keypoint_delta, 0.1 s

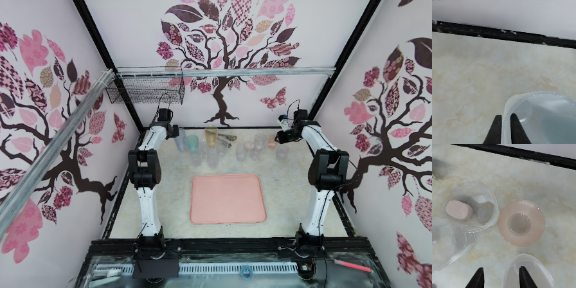R 348 752 663, -27 84 47, 94 12 32, 34. L -269 759 721, -3 80 60, 99 -5 12, 9. Camera 896, -1 77 64, 100 1 0

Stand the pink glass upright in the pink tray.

R512520536536488548551485518 L501503499489508490508507491
